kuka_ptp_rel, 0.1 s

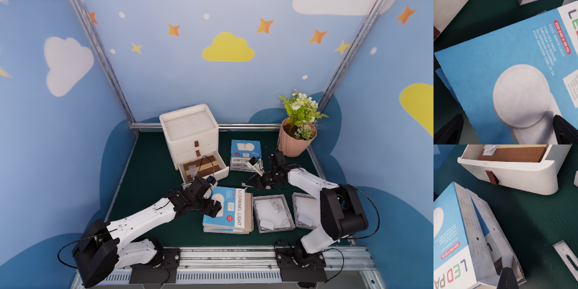R joints 14 92 55 -29 -47 -20, 298 -105 112, 10 78 -62, 73 -48 -49, 0. L joints -46 68 41 -28 7 -19, 196 73 111, 31 -48 -82, -54 -80 26, 92. Camera -127 59 897, 65 -1 -76, 0 -100 1

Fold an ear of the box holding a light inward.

R: PTP_REL {A1 -0.08, A2 0.10, A3 0.09, A4 -0.08, A5 -0.12, A6 -0.39}
L: GRIP(92.8)
